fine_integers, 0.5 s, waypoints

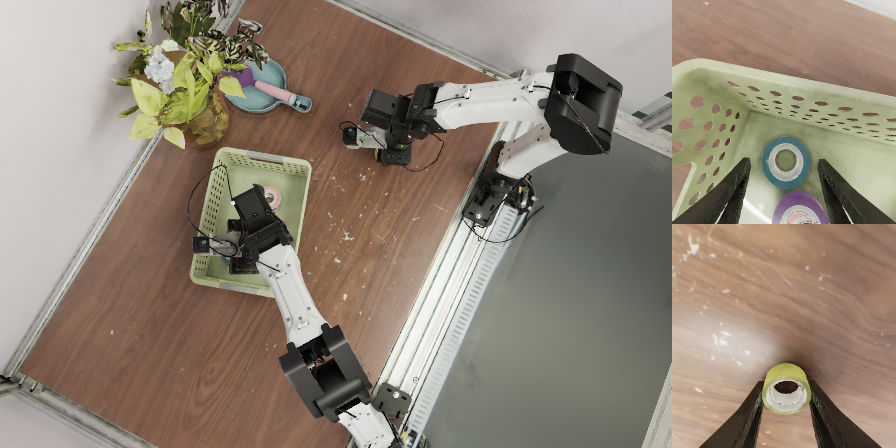R 258 -258 18, 16 7 -98, 39 -92 0, 42. L 460 108 37, 52 35 -78, 53 -85 -2, 69. Camera 213 79 942, 8 -14 -99, -89 -45 0
25818,-25758,1774,-30359,-6138,-2689,4178,45991,10788,3700,-26776,-7627,-9401,6928

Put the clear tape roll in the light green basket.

29973,-20426,12985,-29981,-6036,-4331,0,44286,10554,10007,-27148,-7296,-9030,6992
